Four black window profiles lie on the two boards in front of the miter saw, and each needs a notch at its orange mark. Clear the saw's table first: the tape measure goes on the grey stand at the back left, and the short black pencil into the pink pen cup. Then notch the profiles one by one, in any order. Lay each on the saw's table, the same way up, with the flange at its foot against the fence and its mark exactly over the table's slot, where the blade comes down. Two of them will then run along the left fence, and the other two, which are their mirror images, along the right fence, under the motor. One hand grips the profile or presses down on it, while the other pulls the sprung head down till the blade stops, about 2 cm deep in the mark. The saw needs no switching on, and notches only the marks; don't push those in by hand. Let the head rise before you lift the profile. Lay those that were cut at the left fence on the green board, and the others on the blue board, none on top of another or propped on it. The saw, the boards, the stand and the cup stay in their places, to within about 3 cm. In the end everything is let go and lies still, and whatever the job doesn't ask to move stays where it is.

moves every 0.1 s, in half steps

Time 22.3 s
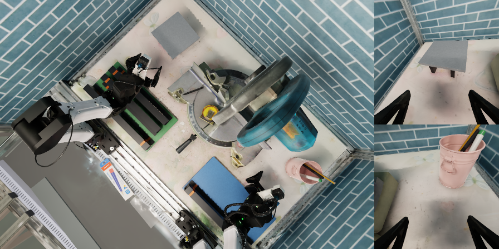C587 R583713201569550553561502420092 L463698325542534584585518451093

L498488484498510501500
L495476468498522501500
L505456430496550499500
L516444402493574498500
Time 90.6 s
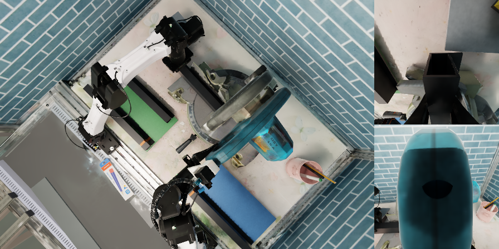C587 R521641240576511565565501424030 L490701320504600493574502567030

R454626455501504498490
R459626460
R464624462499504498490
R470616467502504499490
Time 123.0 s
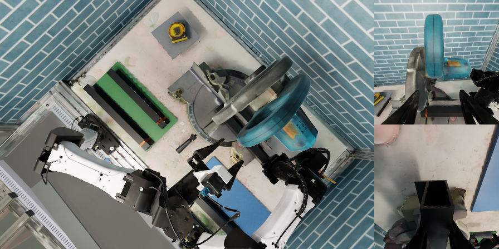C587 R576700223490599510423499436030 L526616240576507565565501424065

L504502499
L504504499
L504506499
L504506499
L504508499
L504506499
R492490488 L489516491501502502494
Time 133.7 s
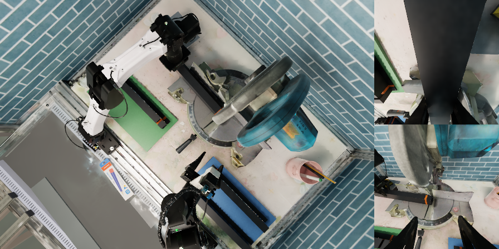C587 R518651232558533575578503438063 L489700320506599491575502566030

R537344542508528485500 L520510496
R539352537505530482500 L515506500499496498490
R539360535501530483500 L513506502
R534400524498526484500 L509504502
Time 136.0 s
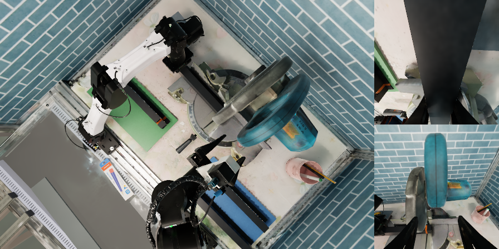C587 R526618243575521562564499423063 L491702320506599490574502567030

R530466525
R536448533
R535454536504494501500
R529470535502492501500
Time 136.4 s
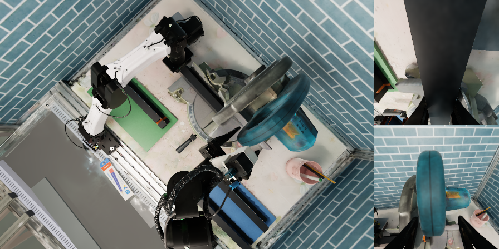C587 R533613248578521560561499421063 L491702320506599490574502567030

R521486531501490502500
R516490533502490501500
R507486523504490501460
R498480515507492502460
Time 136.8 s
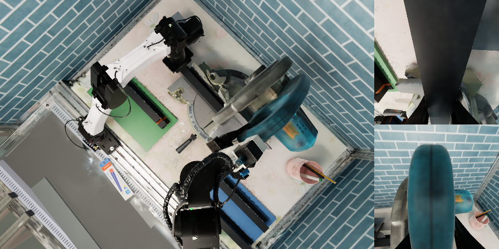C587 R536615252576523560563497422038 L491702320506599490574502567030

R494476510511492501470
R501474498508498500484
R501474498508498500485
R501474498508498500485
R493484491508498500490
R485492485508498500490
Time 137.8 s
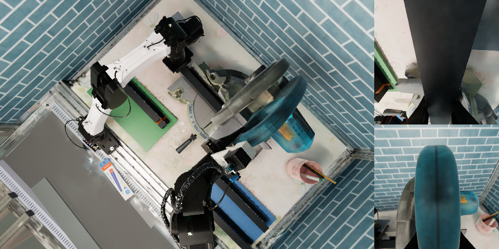C587 R532619250576515564564501424030 L491702320507599490574502567030

R426608430
R426618430498502501490
R431624434498502501490
R434632438498502501490
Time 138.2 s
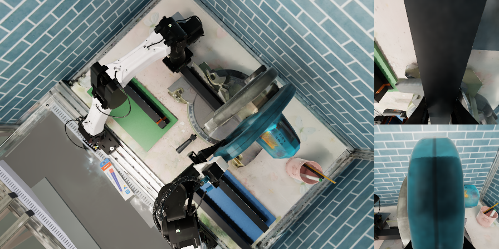C587 R524633242576511565565501424030 L491702320507599490574502567030

R442630444499502498490
R450628450
R456626456499504498490
R461626459
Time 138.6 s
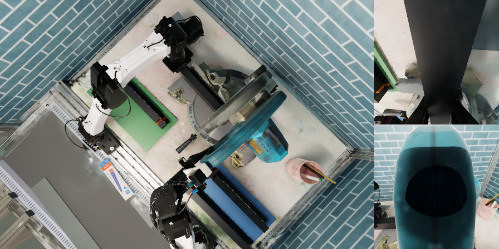C587 R518648237576508565565501424030 L491702320507599490574502567030

R467620464499502498490
R472616468
R475616472498504499490
R477622471498504501490
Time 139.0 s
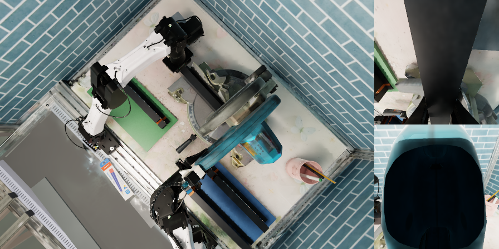C587 R516657235576504565565502424031 L491702320507599490574502567030

R480628472
R481630476496504501490
R485624477
R485628477494502500490
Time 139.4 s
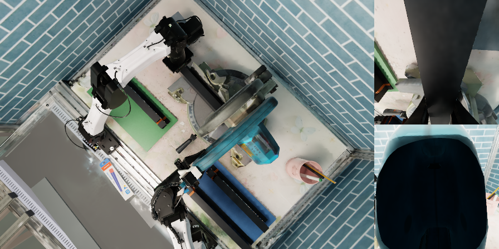C587 R515661235577500564564503423031 L491702320507599490574502567030

R485630477495500504490
R485638477493500504490
R488610479487498506490
R488580479482498509490
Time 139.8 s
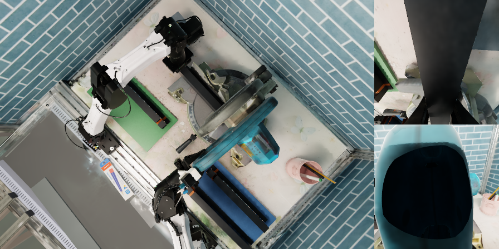C587 R515661235577496563564507423032 L491702320507599490574502567030

R493530483478498510490
R497490490474498511490
R511440501474500510490
R521398509476500509490
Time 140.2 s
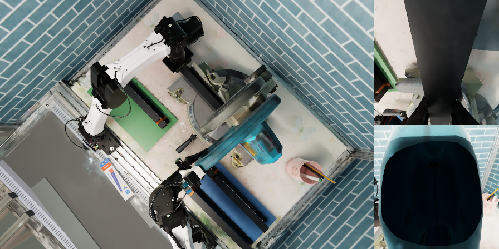C587 R517653236577506563563502423031 L491702320507599490574502567030

R530382518482498509490
R538378523487496512490
R539392526491496511490
R541402526491500511490
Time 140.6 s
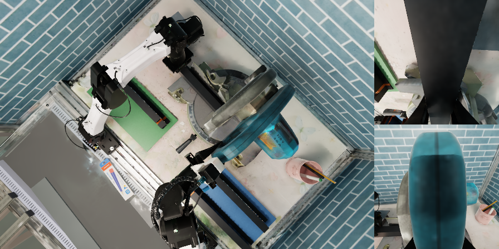C587 R525631243576513564564500423030 L491702320507599490574502567030

R538420523490500509490
R535432521492500509490
R527450515491500507490
R520462511493500506490
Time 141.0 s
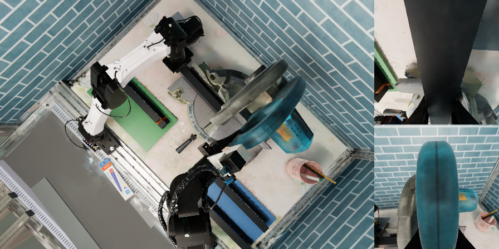C587 R532618249576516563564500423030 L491702320507599490574502567030

R514474504493500506490
R508480500493500506490
R500492494495500505534
R497494490497500503534
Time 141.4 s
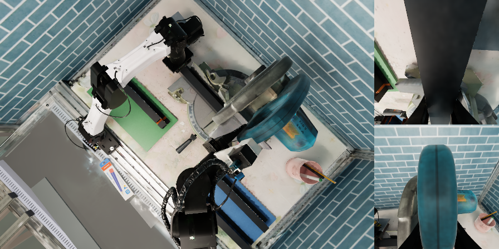C587 R534614251575519563564500423051 L491702320507599490574502567030

R479502477499500502523
R459518466
R447524453
R440526442497500505500
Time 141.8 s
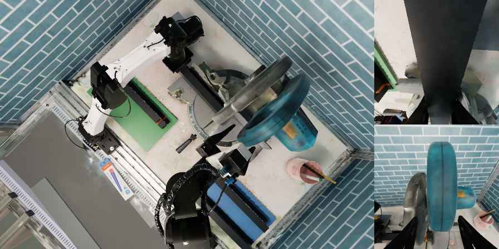C587 R529616248574520564565499424063 L491702320507599490574502567030

R464518452
R484512467501504504500
R498514478499506502500
R496516485
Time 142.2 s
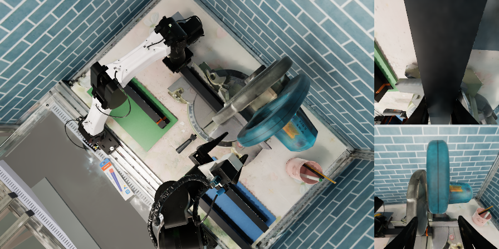C587 R526616244575520563565499424063 L491702320507599490574502567030

R494514487
R495512489
R493510491
R496506493
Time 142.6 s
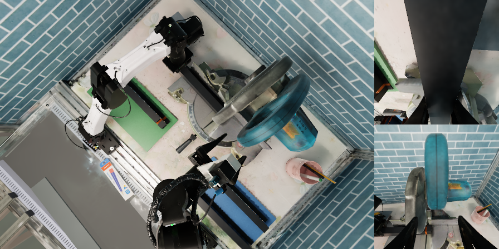C587 R526618243575521562564499423063 L491702320507599490574502567030

R498500494
R501498496
hold
hold
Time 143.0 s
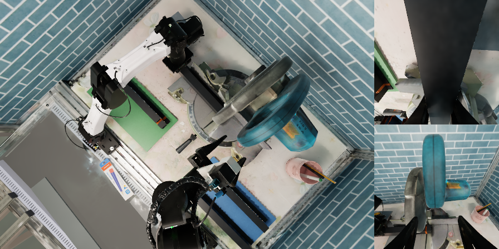C587 R526618243575521562564500423063 L491702320507599490574502567030

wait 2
R492510488500500500494 L488490493
R485518475500500500494 L475480484
R483544438497496505500 L453470472499500498490
R486560406498494509500 L433460463498502499490
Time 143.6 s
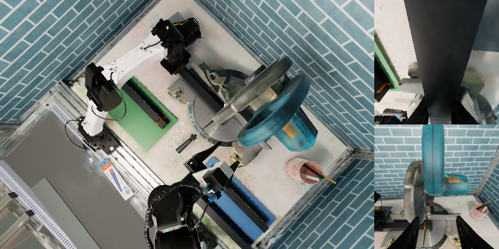C587 R523623237574523563566498425058 L488702317507599490572502569030

R510578383492492517500 L397460452
R528584378490490524500 L374462451499506496490
R538594385486490533500 L355464450502506493490
R537610390483490536500 L355466452506508490490
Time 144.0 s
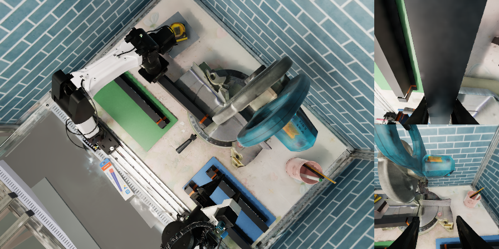C587 R528635215569532565568503426058 L465700308504599487568507573030

R535620395482496538500 L358472453506512490490
R529626396481500543500 L359478451506514490490
R528624394482510547500 L357484449504516493490
R528622392484520552500 L353486444502518493490
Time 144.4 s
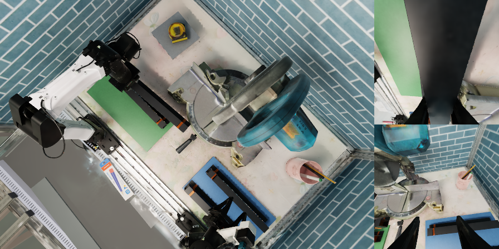C587 R536651195565549558561511422058 L440698300507599490565503576030

R527622389485534556500 L352486440501518496490
R525624389486544562500 L348488435499520496490
R521624390487556570500 L364502432496522499490
R517620391491564577500 L380516434494526500490
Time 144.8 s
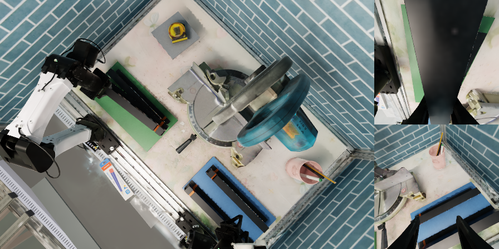C587 R544668175564569533527519406058 L416698294510599494561499579030

R510610404499566584500 L425544447492530500490
R504604418504566586500 L459562460491530498490
R497594438509560591500 L489564476495528497490
R496586449513558590500 L500556492499524496490
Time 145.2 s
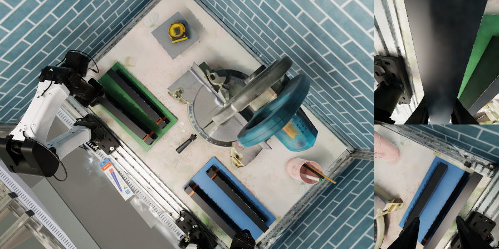C587 R549684157539592506471518406058 L408708288508599489565503576030

R498578451518560586500 L502530501501518498490
R504566447520564579500 L502512501501516498490
R507560444517554562500 L501500498499514498490
R508562441516544548500 L500498492497514497490
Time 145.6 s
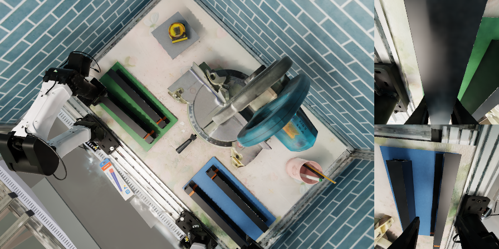C587 R551697145498600503434502425058 L409711290508599492566500575030

R508550454511524526500 L500498485495514497490
R509544464510508512500 L499496484493514498490
R502528487509496504500 L499496484493512498490
R499516498509494502500 L499496484493508498490
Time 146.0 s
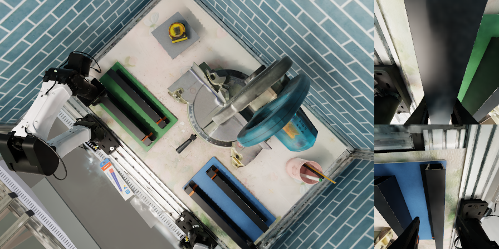C587 R553703139493600505428498431058 L409711289508599491570501572030

R499506504507494504500 L501498487495504497490
R496504507507496504500 L502498493
R494504508508498506500 L503498497
R492504509508498506500 L504498499
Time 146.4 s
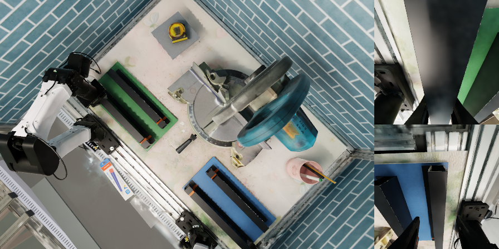C587 R553704139494600506429500430058 L408711288508599489571502570030

R491504507506498507500
R493502504505498505500
R492500502
R494500502
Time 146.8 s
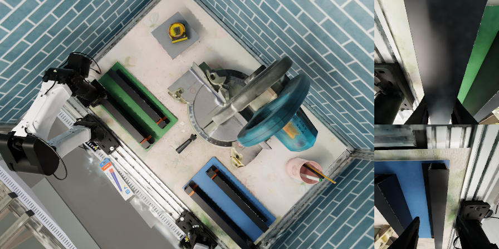C587 R553704139492599508429500429058 L409711288509599489571501570030

R496500501
hold
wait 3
R500516500 L501508502
R500532500 L501518502501498502490
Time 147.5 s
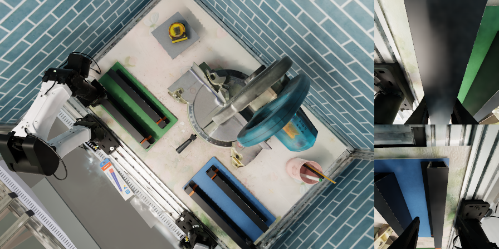C587 R552705139490599509429500429058 L409711288509599489571501570030

R502556499 L501528502
R508572500 L501538502503498503490
R516562498498502494500 L499540504
R522544496497502490500 L500538506
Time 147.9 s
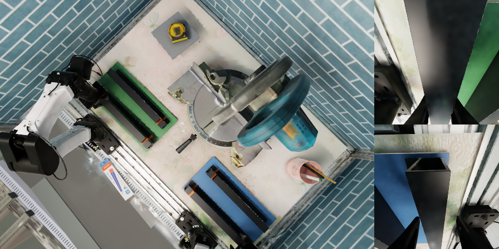C587 R550715140486599509430497429058 L409715287509599490570501572030

R526528497497502488500 L498528509504500505535
R522524496497502490500 L498518509504500505535
R514518498498502494460 L498512509504502505530
R510510499498502494460 L496512507
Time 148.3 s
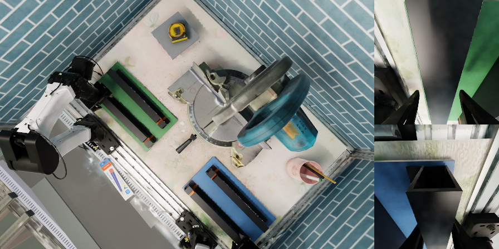C587 R551718140489599509430498429034 L409716288510599490569501572064

R510504499498500494461 L496492507
R510504499498502494471 L495470505
R510504497498502494470 L505418505507506504500
R510504497498502494470 L514372506513512502500
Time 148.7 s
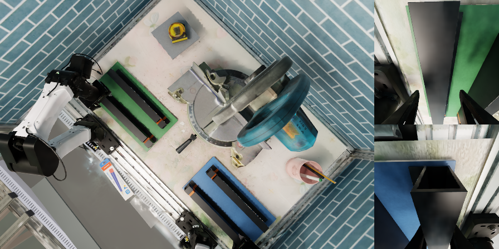C587 R551718140489599509429499429030 L410710289510599493571498571064

R508486500 L563372501535538498500
R506470500 L602396488551562496500
R509422502499500498490 L629424478563578495500
R511378503 L632428496575576493500
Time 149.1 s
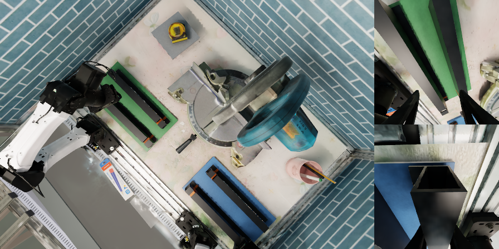C587 R553714139491599508429500429030 L429692284518598513592479534064

R517358537502502501490 L634426512586572488500
R506368573505504509490 L642418524595570481500
R496418619507506517490 L645412521599570476500
R497458642508512521490 L647410514600570472500
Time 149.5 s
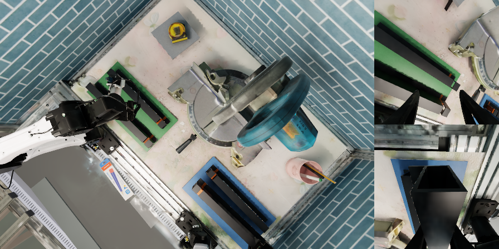C587 R561697150497600507433503426030 L451683279538586535592468478064

R506484654507518519490 L646412500602574471500
R521488654506524515490 L646410486604578471500
R535482654506526507490 L645404476603578467500
R546480655507526502490 L645396467600580465500
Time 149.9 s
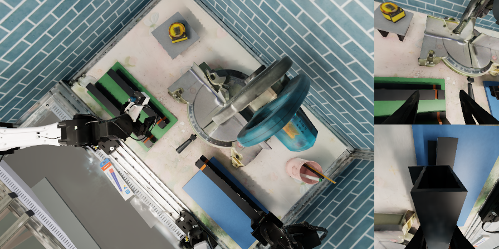C587 R565697175490599506432498427030 L470676270565563542566479428064

R548484653509524502490 L620404476584564468500
R544486648509522504490 L599414482568550470500
R537488629509520504490 L564430492547530474500
R532486614507516504490 L542446494529516477500
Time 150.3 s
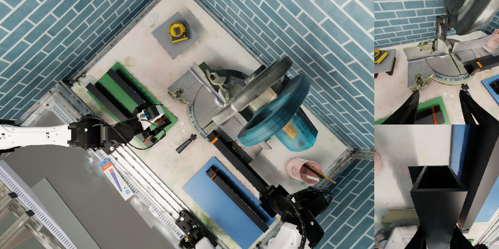C587 R573698197492599508427499431030 L482669267580546538544498410064

R528488600507514504490 L526458497518508482500
R527492596507510504490 L518468499512504484500
R519494580506508507490 L517472501509502487500
R510494566504506507490 L515476502507500488500
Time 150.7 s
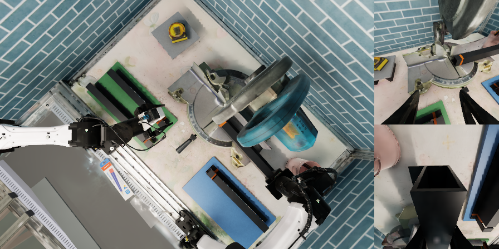C587 R580700211493599510425501434030 L483667266582543538542501409064

R501490539504504507490 L513478501505500488500
R493486521504504505490 L511482501504498491500
R488484510502502506490 L505486505502498493500
R490484509 L504492505
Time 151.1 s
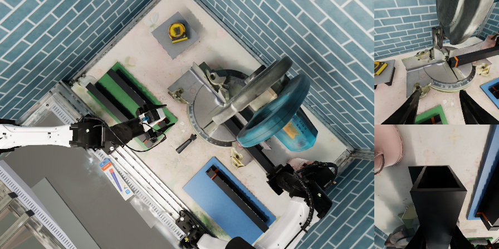C587 R581700213492599510424500435030 L485665266584539538541501409064

R490484509 L499496504
R493484510 L499500504
R493486510 L497502503
R492492509
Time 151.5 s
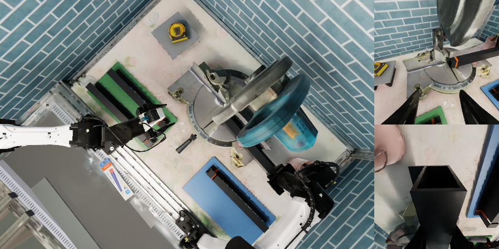C587 R580698214492599510424500435030 L485664266584538539541501409064

R493498506
R495500504
hold
hold
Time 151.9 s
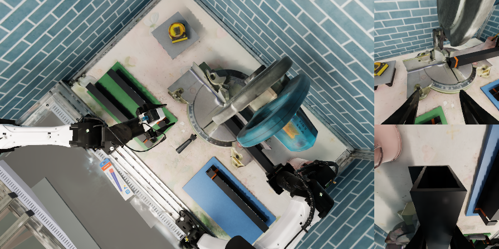C587 R579699214490599510424499435030 L485664266584538539541501409064

hold
hold
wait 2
R502504508 L510488493501498498500
R500510515 L523472485503496495500
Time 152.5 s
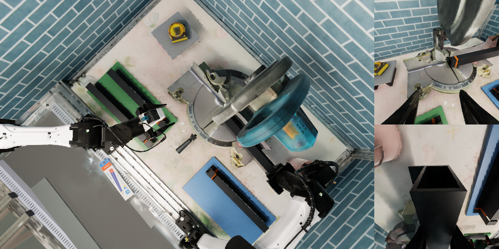C587 R579698215490599511424499435030 L485665266584538539542502409064

R500514523 L548442472506490490500
R501518527 L569410464506486484500
R505516524 L584380458508480477500
R507514519 L587370461507474475500
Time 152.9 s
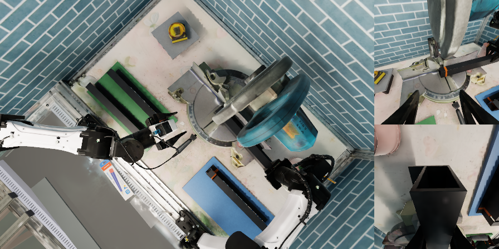C587 R578701218489599510425498434030 L497654258584533543544504410064

R508510512 L587368461509472473500
R507508510501502496490 L585372461509470474500
R507506509 L583376462510470476500
R506504507 L584376459510470476500
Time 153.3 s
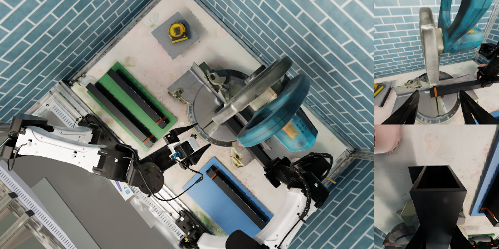C587 R578702220490599510424499435030 L513634248583520553554502416064

R507504502 L576388462509472481500
R508504500 L569400464510474485500
R508504500 L551424473510478491500
R506504498 L538444481511482495500
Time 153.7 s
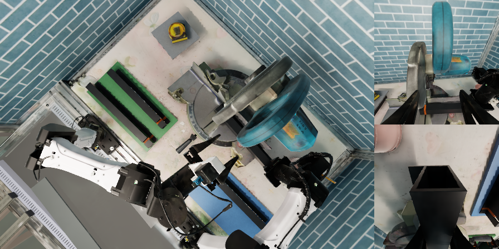C587 R579702220490599510424499435030 L525618242578509562562498422064

R506504498 L518474491508488500500
R506502498 L509490495507494502500
R506502498 L503500497505498505500
R503502497 L505500495
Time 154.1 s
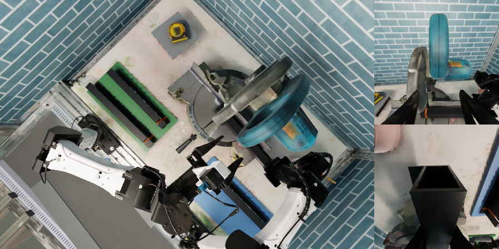C587 R579702220490599510424499435030 L526616242576507565565499424064

R503502497 L507500494
R503502497 L507500494
R503502497 L507500494
R501502498 L505504495
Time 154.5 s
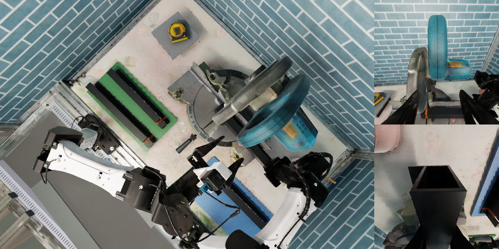C587 R579702220490599510424499435030 L526616241575507565565501424064

L503504495
hold
hold
hold
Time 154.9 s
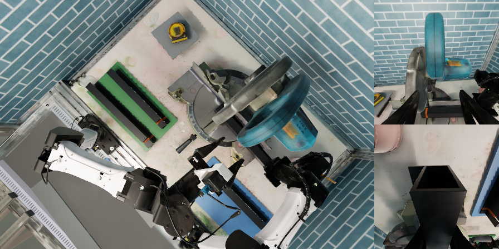C587 R579702220490599510424499435030 L526616241576507565565502424064

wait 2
L509488508498500501500
L516478514
L529464527497500503500
L539462537495500505500
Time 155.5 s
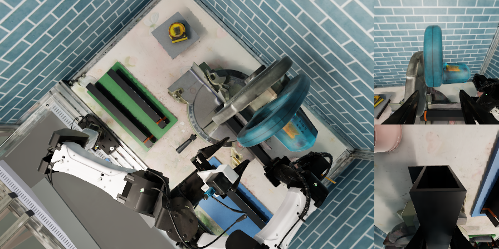C587 R579702220490599511424499435030 L529610242575507566566500425064

L542476544496500507500
L541498540496502509500
L537520529499506513500
L538524523499506511500
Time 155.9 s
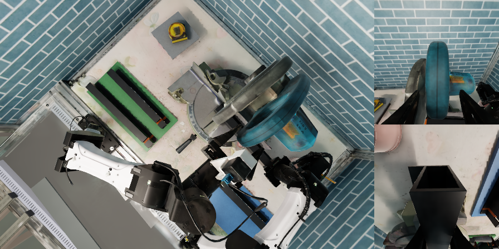C587 R579702220490599511424499435030 L534606248574508567567500426064

L527520513500506506460
L517514508499504502460
L509508504498504501470
L513508494498510501485
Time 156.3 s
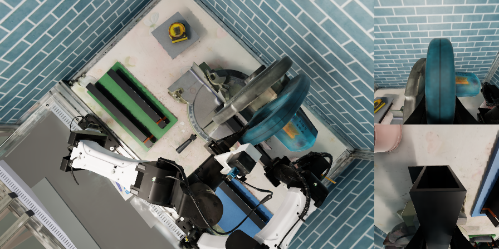C587 R579702220490599511424499435030 L535607251572509569569502428031

L514508492498510501485
L515508494498510501485
L507516488498510501490
L498526480498510501490
L482548466498510501490
